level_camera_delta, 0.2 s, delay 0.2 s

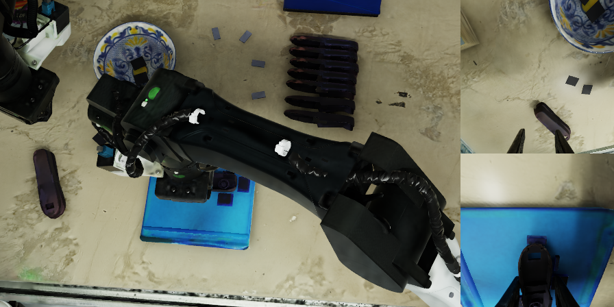R -81 823 231, 6 100 0, 11 -1 99, 36. L -291 753 310, 0 100 0, 90 0 -43, 28. Camera 860, -4 95 31, 100 4 0

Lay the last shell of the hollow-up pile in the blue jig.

R503500498499500498493 L500500500500500500499
